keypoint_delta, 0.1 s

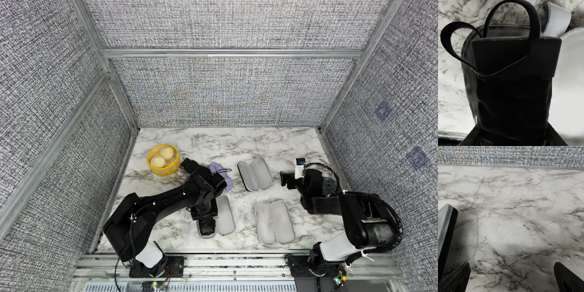R 349 817 507, -10 47 88, 99 1 11, 92. L -58 828 303, 1 100 0, 98 -1 19, 52. Camera 887, 0 77 64, 100 0 0

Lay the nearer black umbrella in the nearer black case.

R500500500 L496523499496500503508501506
